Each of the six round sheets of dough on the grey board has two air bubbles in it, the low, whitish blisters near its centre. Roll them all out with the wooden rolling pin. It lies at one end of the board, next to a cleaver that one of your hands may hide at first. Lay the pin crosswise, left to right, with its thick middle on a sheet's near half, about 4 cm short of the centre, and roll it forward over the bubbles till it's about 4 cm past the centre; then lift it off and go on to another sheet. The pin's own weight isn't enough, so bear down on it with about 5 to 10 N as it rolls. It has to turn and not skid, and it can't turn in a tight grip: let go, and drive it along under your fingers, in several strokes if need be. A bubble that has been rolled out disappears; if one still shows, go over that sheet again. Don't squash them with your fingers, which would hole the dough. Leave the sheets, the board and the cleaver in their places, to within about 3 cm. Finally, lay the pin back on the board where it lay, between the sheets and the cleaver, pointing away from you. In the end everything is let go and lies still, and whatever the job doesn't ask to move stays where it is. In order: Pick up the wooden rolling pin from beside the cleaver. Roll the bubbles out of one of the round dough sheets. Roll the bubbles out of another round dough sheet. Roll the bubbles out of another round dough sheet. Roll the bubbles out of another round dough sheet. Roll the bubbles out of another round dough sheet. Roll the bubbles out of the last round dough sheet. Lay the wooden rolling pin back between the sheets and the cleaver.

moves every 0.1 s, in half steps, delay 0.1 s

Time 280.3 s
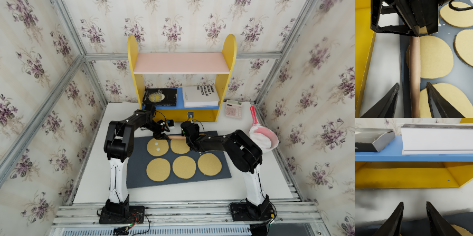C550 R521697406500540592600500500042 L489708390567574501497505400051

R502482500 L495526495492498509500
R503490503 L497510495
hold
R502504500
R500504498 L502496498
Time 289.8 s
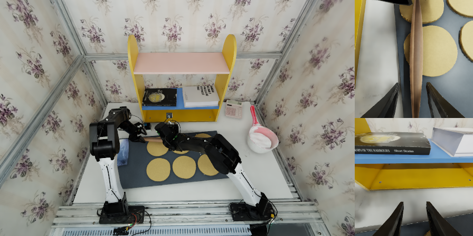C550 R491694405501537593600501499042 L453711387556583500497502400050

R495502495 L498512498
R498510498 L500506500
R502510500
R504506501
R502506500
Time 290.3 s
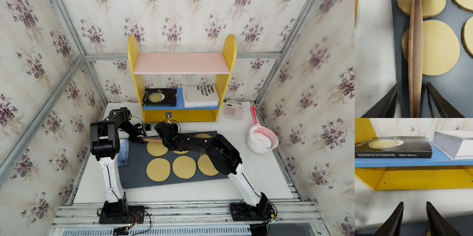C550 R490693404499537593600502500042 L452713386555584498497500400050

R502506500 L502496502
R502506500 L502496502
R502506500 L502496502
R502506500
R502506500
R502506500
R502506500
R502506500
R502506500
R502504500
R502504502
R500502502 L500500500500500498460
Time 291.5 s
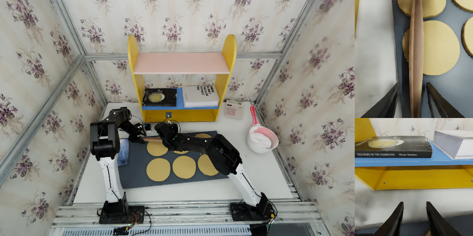C550 R491694404499537593600502500042 L452712386555584498497500400050

L500500500500500498460
R503498503502500500500 L501474504502496498468
R508494502503498503500 L500448508502494498479
R525488497 L499442512504484499479
R540482492505496505500 L497444514508474500479
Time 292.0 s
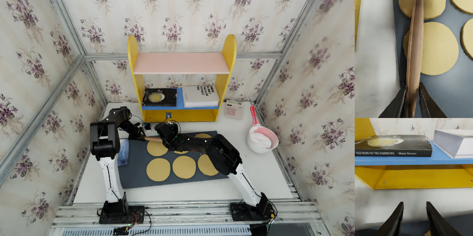C550 R492696403500538592600500500042 L452710388555584499499500400021

R562460487507496508500 L494454499509460498490
R579434492510496512500 L492460488511448498490
R594420491511496515500 L490464471511434498490
R600424491511496515500 L485468466513424499490
R603438485510494512500 L478472459512414501490
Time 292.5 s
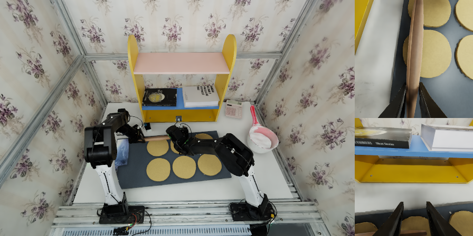C550 R508695398500540592600498501042 L453708380553584509523496403021

R604448483508494510500 L472474457512406502490
R602460481509492508500 L468478456512402502490
R600464480509492508500 L467482454512400502490
R600468480509490508500 L467486452511398504490
R598468480509490508500 L466488450511398506490
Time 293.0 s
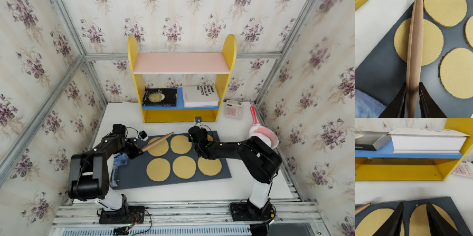C550 R533692393500541591600498500042 L450708360539587531570494429021

R598468480509488508500 L464488447511396506490
R597470478509488508500 L459490444512392509490
R597472478509488506500 L459490444515394507490
R597474478507488506500 L459490444517398508490
R592476479507490506500 L465486454520408504490
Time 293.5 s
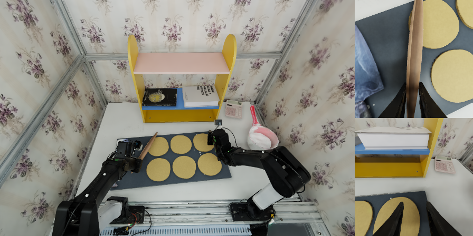C550 R558692387500541591600499500042 L449708344513588546597498475021

R586476479509490504500 L473484464522418503490
R571478482509492504500 L478492477520434500490
R558480486509492504500 L481502486520446500490
R536478493510492502500 L477516491516458503490
R521478496510494502500 L475524495513468505490
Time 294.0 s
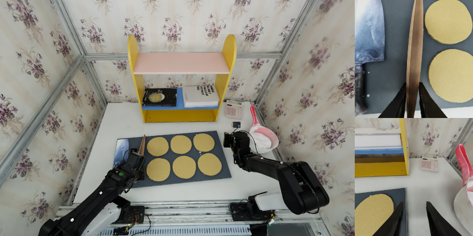C550 R578691383503541591600501497042 L450708334497586550600499507021

R504480499508492502500 L476514505513476505490
R498482502508494502500 L481502514516482503490
R496482501508494502500 L485490521518488502490
R496484501508494502500 L487488522518490502490
R496484501508496502500 L487488522518492504490
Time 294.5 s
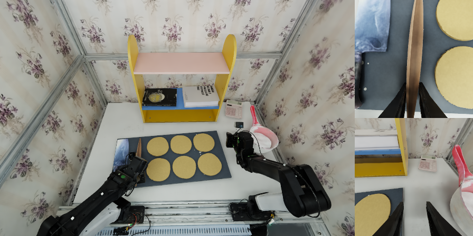C550 R580690383501541591600501498042 L448712332492587549599500515021

R498484502508496502500 L490490520518492504490
R500484502508498502500 L490490518516494503490
R500486502506498501500 L494490517512494501490
R500492502 L499490514510498500490
L500494508
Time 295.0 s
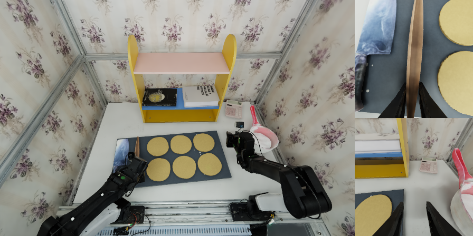C550 R579688383499538593600502500042 L447711334489584554598501518021

hold
hold
hold
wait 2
L498516498
L494532499
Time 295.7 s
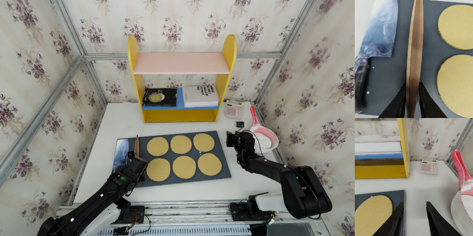C550 R579688383499537593600502500042 L447711334489583555598501519021

L496528499
L500512502
L497506493494502501531
L490514479487502505531
L490490478485502505525
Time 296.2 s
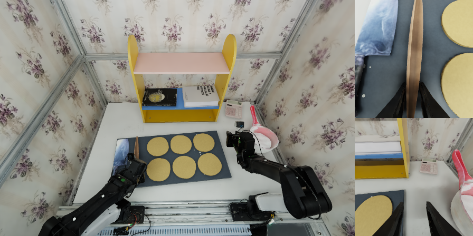C550 R579688383499537593600502500042 L446714334488582556598501519050

L491466476485502505500
L498424489491502502500
L505396503498502498500
L505408503500502498500
L501432496496502499500
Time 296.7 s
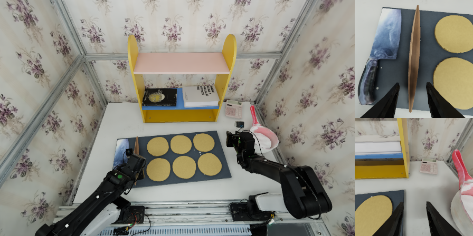C550 R579688383499537593600502500042 L447699336490581558598499520050

L495472487491502502500
L495490485489502502500
L497498487491502502500
L498498489492502500500
L500496492494502501500
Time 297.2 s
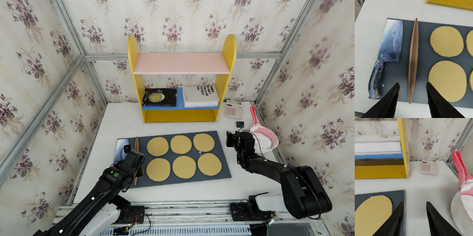C550 R579688383499537593600502500042 L446696335489581557598499520050

L499494494494502501500
L501496494
L503498497
L503502497
hold
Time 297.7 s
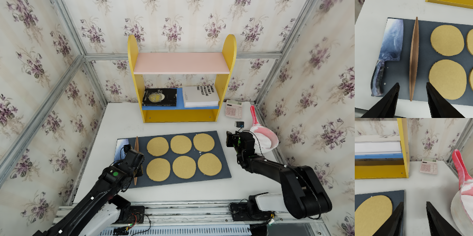C550 R579688383499537593600502500042 L446695334489583555598500519050

hold
hold
hold
hold
hold
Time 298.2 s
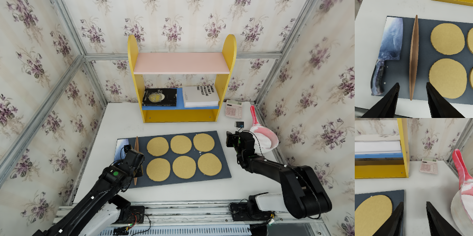C550 R579688383499538593600502500042 L446695334489583555598500519050

hold
hold
hold
hold
hold
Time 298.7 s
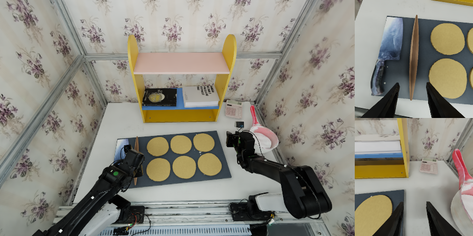C550 R579688383499538593600502500042 L446695334489583555598500519050

hold
hold
hold
hold
hold
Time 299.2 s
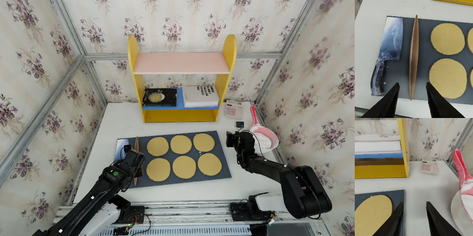C550 R579688383499538593600502500042 L446695334489583555598500519050

done
